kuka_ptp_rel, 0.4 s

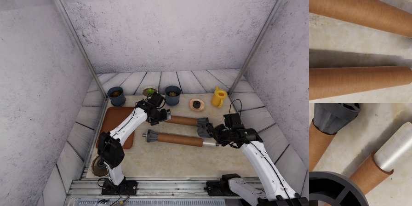R joints 6 59 57 -60 -8 69, 245 -257 191, 47 18 -87, -75 -44 -50, 25. L joints -34 104 98 -59 15 -41, 344 30 203, 23 -44 -87, 4 -89 46, 87. Camera -123 50 924, 65 5 -76, 1 -100 -5

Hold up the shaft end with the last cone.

R: PTP_REL {A1 -17.92, A2 2.09, A3 -0.14, A4 -7.43, A5 -10.16, A6 -13.47}
R: GRIP(0.0)
L: PTP_REL {A1 -1.91, A2 0.37, A3 -2.73, A4 3.55, A5 1.14, A6 8.28}
L: GRIP(87.2)
